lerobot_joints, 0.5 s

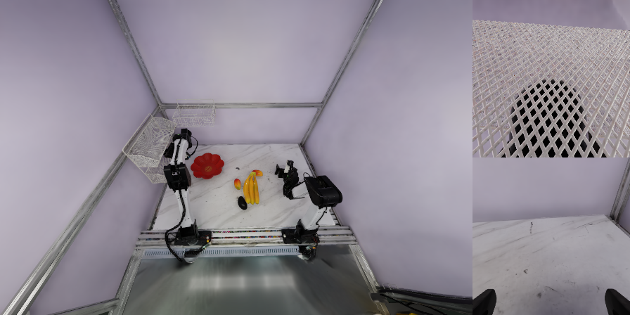R joints 4 103 26 66 11 3, 426 -295 93, 98 -11 -19, -11 -99 0, 94. L joints 7 131 130 -72 -59 105, 464 514 210, 3 88 -48, -100 0 -6, 48. Camera -135 64 872, 64 -1 -77, -2 -100 0
{"right_j1.pos": 4.1, "right_j2.pos": 103.2, "right_j3.pos": 26.1, "right_j4.pos": 65.9, "right_j5.pos": 10.9, "right_j6.pos": 3.2, "right_grip.pos": 100, "left_j1.pos": 7.5, "left_j2.pos": 131.5, "left_j3.pos": 130.3, "left_j4.pos": -71.9, "left_j5.pos": -59.4, "left_j6.pos": 105.4, "left_grip.pos": 51}

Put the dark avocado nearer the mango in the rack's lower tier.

{"right_j1.pos": 4.1, "right_j2.pos": 103.2, "right_j3.pos": 26.1, "right_j4.pos": 65.9, "right_j5.pos": 10.9, "right_j6.pos": 3.2, "right_grip.pos": 100, "left_j1.pos": 9.5, "left_j2.pos": 133.6, "left_j3.pos": 134.0, "left_j4.pos": -74.9, "left_j5.pos": -48.4, "left_j6.pos": 110.4, "left_grip.pos": 4}
